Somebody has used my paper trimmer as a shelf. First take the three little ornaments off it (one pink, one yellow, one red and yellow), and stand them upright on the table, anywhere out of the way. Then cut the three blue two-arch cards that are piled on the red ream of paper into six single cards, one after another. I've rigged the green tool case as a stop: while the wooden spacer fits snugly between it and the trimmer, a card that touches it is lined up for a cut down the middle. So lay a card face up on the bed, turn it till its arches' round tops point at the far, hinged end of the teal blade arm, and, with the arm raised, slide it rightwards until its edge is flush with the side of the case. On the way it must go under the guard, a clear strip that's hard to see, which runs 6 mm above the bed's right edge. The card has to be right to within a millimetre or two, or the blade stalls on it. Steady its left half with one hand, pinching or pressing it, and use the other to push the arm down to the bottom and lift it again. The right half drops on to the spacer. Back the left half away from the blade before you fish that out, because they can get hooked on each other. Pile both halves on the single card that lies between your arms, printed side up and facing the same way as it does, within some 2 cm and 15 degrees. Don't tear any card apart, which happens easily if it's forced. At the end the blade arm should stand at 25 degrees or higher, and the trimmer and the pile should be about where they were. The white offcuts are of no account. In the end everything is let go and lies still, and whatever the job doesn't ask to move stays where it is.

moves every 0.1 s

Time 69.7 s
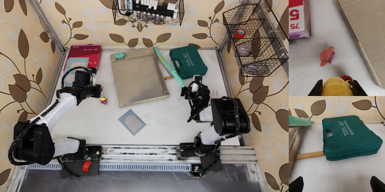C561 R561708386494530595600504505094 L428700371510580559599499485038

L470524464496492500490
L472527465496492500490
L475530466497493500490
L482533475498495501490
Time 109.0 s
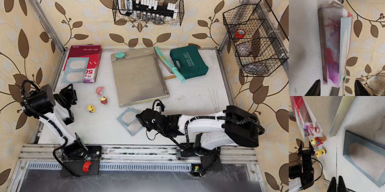C561 R485705334438559551542580458001 L385715386497525597498403525044

R503500502 L499493504503501501500
R503499502 L499494503503501501500
R501497501 L500497502
R501497501
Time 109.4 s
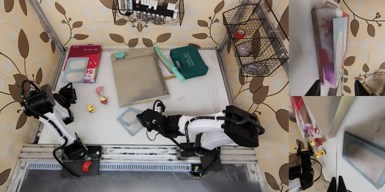C561 R485706335438559552541581458001 L385714387498522597499403522044

R500497501
R500497500
R500497500
R500498500
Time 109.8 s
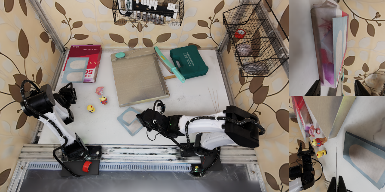C561 R485705335438558553540581458001 L385714387498522597499402522044

hold
hold
hold
R500507500 L500501505
R500513499 L500502509
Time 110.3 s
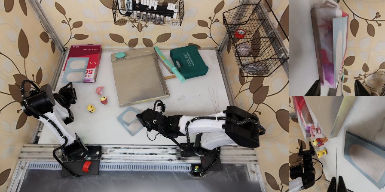C561 R485705335437557553540582458001 L384714388498522598499402522044

R500519499 L500503513
R500523499499501499499 L501504513
R501525497499501499514 L502505513
R503524494500500500507 L502506512
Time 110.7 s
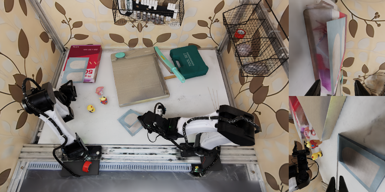C561 R487712334439559553541581457007 L384713392499520598500402520044

R505523492 L501507511
R506523493 L502508510
R504521494 L502508509497499499500
R503521495 L502508508497499499500
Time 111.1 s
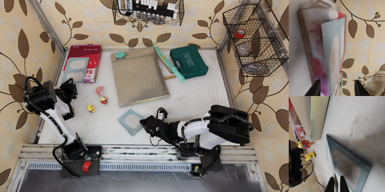C561 R489719332438558553541581458006 L384714396498520598500402520044

R502522495 L501507506497499499500
R504527495 L501507505497499499500
R504523495498500498512 L502507503497500498460
R505519495497500496511 L503507501497500499460
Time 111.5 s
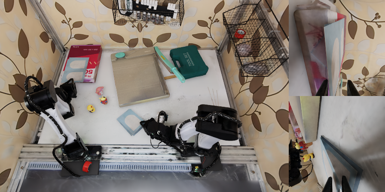C561 R490724331438556554538582458014 L383714397498520598500402520013

R503511496498499497507 L503507500497500499476
R500506497 L503507500
R501506498 L503507500
R501507498 L503506500
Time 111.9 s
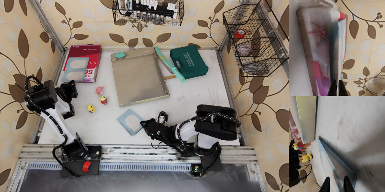C561 R490725331438557554539582458018 L384715397498521598500402521001

R501506498 L502504500
R503505496495499495500 L501487499
R504502493492499492500 L500471499
R504500493490499491500 L500463499
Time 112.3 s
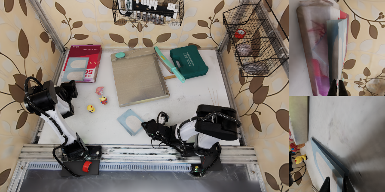C561 R491727330441562551543578455018 L384712397498523597499403523001

R503494493489499491500 L502454499
R507494492487500488500 L504456499500502500499
R510497491488500488500 L505464499499503499499
R515488493488499486527 L518469502499510500499
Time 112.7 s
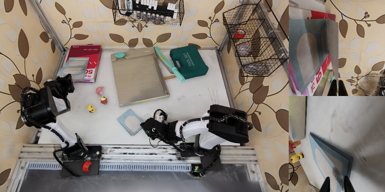C561 R491724327445571544549570449024 L385698398499521598500402521001

R520479494489498483527 L532477503498517500499
R517480496491498486515 L531485502499516500499
R518475500494496485500 L534486502500519502499
R525477504496493482500 L536487502501521503499
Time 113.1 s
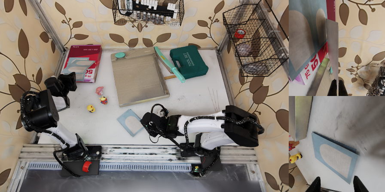C561 R493716327450577539554563445045 L392696398511524596500403524001

R523479505497493484500 L531485502502519504499
R520472511501490485500 L535484502503520504499
R520473515503487484500 L537485501503522504499
R517476515503488486500 L533485501504519504499
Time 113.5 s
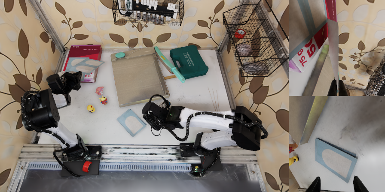C561 R498708333460584537566555449045 L403696400530526592506403525001

R517473517504487486500 L535485501504521504499
R518471518504485485500 L536488499503522504499
R516473516503487486500 L532489499503519504499
R517472518504486486500 L535492498502520503499
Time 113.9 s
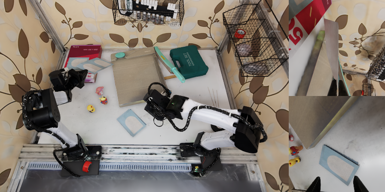C561 R501699341465585539575550458045 L413694400546526585512403522001

R519475518503485484500 L537496498501522503499
R518478515502486485500 L532496498501520502499
R518474518503486486500 L534497498501521502499
R519472517503485485500 L536499496501521502499
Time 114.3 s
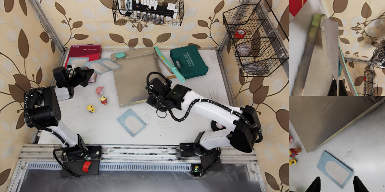C561 R505691348471587539585543468045 L422693401560527575517404521001

R518475515502486486500 L533498496501520502499
R519473517503486486500 L535499495501521501499
R521473517503485485500 L536499495501521501499
R519475515502486486500 L532500495501519501499
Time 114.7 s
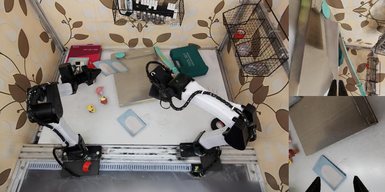C561 R509682355476588540592534480045 L433694401573528563522404518001

R520473517502486486500 L535501494501521501499
R522472518502485485500 L536502494501522501499
R520476515502487487500 L532502495501520500499
R522474516503486486500 L536504492501521500499
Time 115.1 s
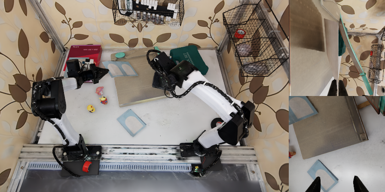C561 R513674363481589541596525491045 L443696401583530548526405515001

R523473516503485485500 L538506491500522499499
R521476515502487486500 L533504492500519499499
R523477516503487486500 L533510493500518501499
R525479514502487485500 L533515492499517503499
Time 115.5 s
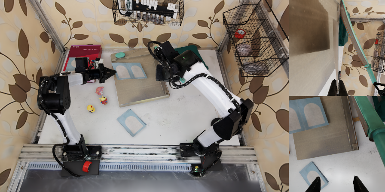C561 R517667369485589543599516503045 L454699400589532533530405511001

R523481513502488486500 L529515494499515503499
R525485512502488486500 L525520494498511505499
R525491508501487486500 L517521495498507507499
R525493507500488486500 L512522498498504508499
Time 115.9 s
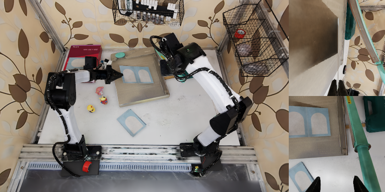C561 R523663373490589544599505514045 L462706399590538522536407511001

R518494505500491489500 L507515500500503506499
R516497502500492491500 L505513500500502506499
R515501500499493492500 L504511501500501506499
R516502499499494492500 L505511502500501506499
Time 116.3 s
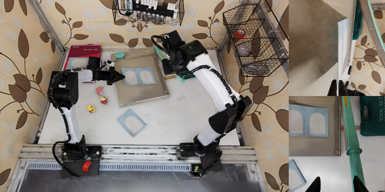C561 R526663375493590544598498521045 L464710399588544520542410511001

R516504499499495493500 L505510501500501505499
R514505498498496493500 L504510501500501504499
R514505498499496494500 L503509501500501504499
R513503498499496494500 L504508501500501504499
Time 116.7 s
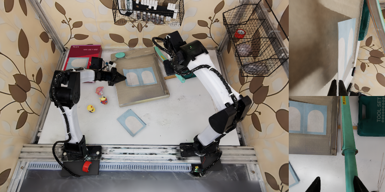C561 R528665376495591542596493526045 L465714400585548520546412512001

R513503498499497494500 L504507501500501503499
R511499498500498496500 L503505501
R509498498500499497500 L501503500
R508498498
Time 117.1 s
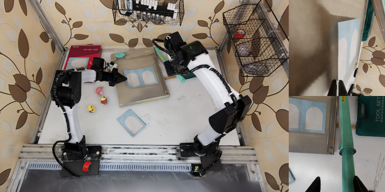C561 R529666376497591541596491528045 L466716400584550520548413513001

R508497498
R508497498
R507497498
R506497497
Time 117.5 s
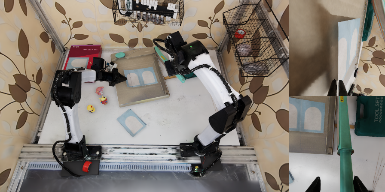C561 R530666376498591541595490528045 L466716400584550520549413512001

R504497496
R503497497
R502497498
R501497498
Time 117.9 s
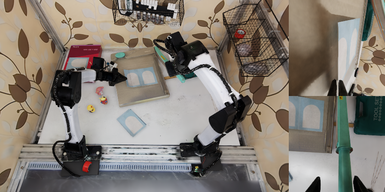C561 R531666375499591540595489528045 L466716400584550519549414512001

R501496499
R500497499
hold
hold
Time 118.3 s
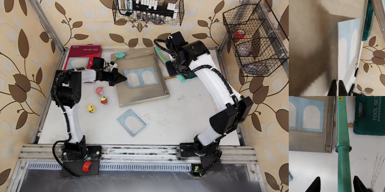C561 R532665375499591541595489528045 L466716400584550519549414512001

hold
R503507504497501501500 L505501502
R506514507493502501500 L510502504501500500499
R508521509490502501500 L515503506
R504527509487502501500 L518503507
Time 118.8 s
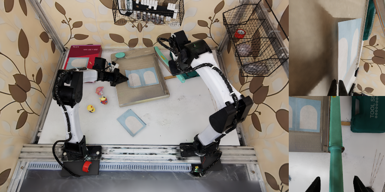C561 R535667377500593538596490524045 L469717400585550518549413511001

R498529508487500501500 L519501509
R495527506488499501500 L518500511502498501499
R494521504491498501500 L518499511502497501499
R495518503493499501500 L519498512502497501499
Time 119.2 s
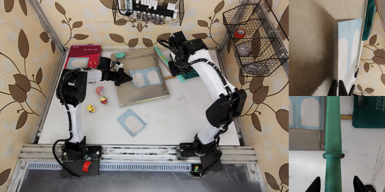C561 R536674378502596529597491524045 L475717401585550517549413510001

R495515502494499501500 L519499511502497501499
R495515502495499501500 L519499511501496500499
R494514502495499501500 L518499511501496500499
R494514501495499501500 L518498512501496500499
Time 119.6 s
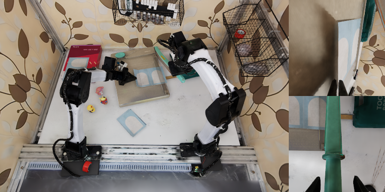C561 R536674379502596529597491524045 L482718402585550517549413510001

R494513501496499501500 L519498513502496501499
R495513501496499501500 L519497512502496501499
R495513501496499501500 L519498511502497501499
R495513501496499501500 L519499511501497500499
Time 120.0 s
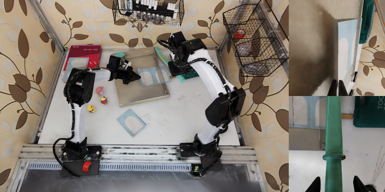C561 R536675378501596528597492525045 L488717404585550517549413509001

R495512502496499501500 L519499512501496500499
R496508502 L519499511501496500499
R498503501 L519498511501496500499
L519497511502496500499
